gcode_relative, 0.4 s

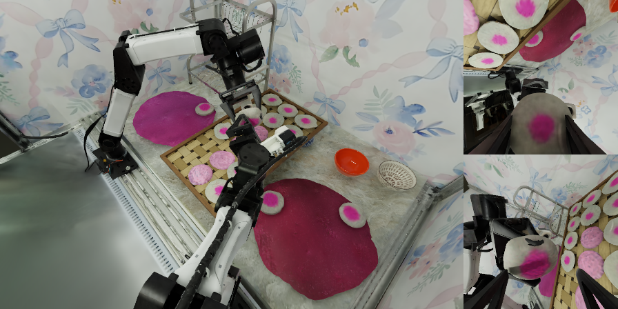R 294 -96 246, 70 71 -5, 30 -35 -89, 92. L 313 -73 258, -25 -78 -58, 76 -53 38, 65. Camera -20 -375 672, 41 46 -79, 74 -67 0

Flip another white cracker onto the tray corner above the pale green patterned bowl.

T1 G91 G1 X65.9 Y-65.5 Z-43.0 A-22.7 B8.7 C-10.3 S92.2
T2 G91 G1 X-18.2 Y24.4 Z-11.3 A11.5 B-20.7 C-1.8 S54.0
